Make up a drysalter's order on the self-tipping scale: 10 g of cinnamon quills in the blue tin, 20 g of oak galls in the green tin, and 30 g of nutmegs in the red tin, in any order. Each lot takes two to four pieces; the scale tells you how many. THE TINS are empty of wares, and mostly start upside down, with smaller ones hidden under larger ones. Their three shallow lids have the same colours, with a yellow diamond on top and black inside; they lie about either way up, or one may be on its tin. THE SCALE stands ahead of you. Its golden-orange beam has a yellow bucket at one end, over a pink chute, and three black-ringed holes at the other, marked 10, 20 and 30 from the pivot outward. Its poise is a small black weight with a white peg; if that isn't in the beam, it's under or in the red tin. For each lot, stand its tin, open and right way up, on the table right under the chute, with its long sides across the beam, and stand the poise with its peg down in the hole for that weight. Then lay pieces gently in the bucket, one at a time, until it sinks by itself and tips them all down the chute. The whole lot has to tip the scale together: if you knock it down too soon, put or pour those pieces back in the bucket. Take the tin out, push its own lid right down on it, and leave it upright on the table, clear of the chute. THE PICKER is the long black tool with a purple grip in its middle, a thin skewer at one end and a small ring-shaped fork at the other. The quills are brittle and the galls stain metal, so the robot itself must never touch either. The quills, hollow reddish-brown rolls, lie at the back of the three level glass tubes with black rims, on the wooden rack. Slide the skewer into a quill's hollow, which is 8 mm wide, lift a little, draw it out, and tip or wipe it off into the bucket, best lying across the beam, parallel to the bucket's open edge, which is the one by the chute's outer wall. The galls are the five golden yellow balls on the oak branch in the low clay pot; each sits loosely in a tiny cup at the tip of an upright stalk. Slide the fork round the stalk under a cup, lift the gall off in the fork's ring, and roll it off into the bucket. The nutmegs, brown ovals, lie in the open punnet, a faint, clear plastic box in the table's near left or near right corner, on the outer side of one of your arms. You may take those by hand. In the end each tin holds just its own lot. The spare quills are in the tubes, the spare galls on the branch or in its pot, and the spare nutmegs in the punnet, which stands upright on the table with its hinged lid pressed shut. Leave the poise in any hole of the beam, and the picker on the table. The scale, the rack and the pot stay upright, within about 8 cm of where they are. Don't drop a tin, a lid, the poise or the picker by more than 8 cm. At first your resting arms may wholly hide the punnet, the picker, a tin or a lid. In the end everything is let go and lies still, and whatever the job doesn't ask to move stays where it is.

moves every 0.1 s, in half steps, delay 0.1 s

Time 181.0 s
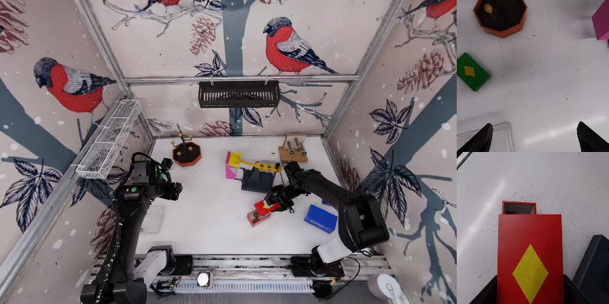C550 R541705339440579490458479588058 L436673346516583554596499473082

R506510473484498496490
R506510473484498496490
R506510475486498496490
R505506482490498499490
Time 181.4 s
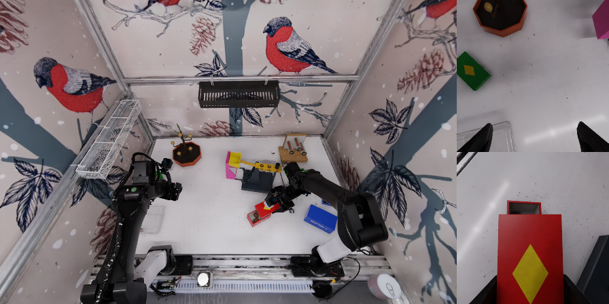C550 R542706337441580487457483589058 L436673346516583554596499473082

R502502488
R501502494
hold
hold
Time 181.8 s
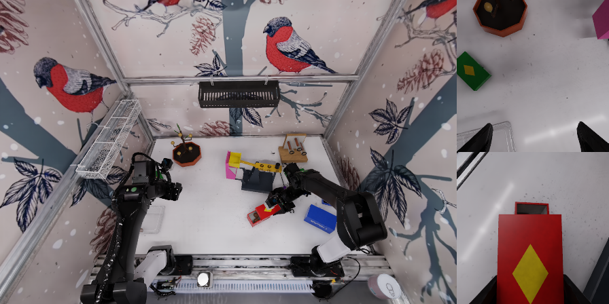C550 R542706336442580484457486589058 L436673346516583554596499473082

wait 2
R495500503502504500490
R491502507504506501490
R479506507504506503490
R465512503506506503490
R458516494506504503490
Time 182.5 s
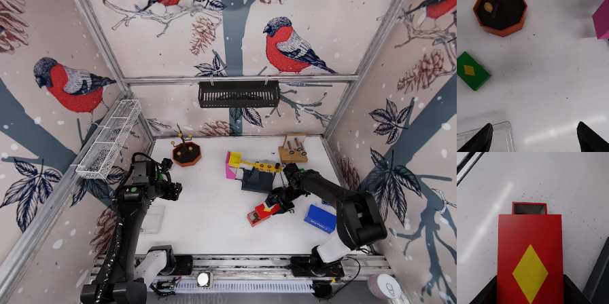C550 R541707336441580485457485589058 L436673346516583554596499473082

R459520490506504503490
R470518496506504503490
R478516501506502503490
R486512502
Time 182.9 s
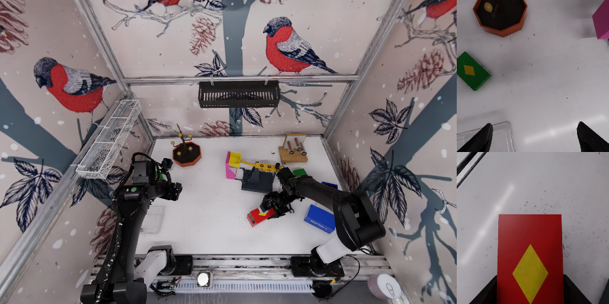C550 R536711333441579484457486589058 L436673346516583554596499473082

R490512497502502500490
R493510495
R494506499
R496504501
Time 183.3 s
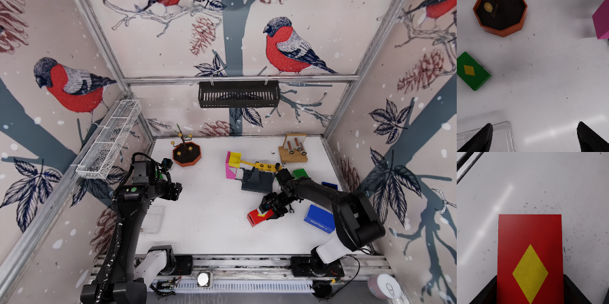C550 R535712332441579485457485589058 L436673346516583554596499473082

R496504501
R496504501
R498504502
R498504500
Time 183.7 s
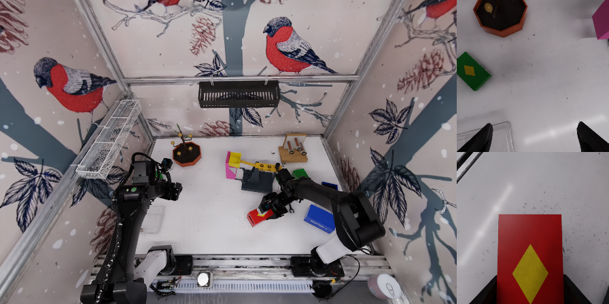C550 R535712333441579485457485589058 L436673346516583554596500473082

hold
hold
hold
hold
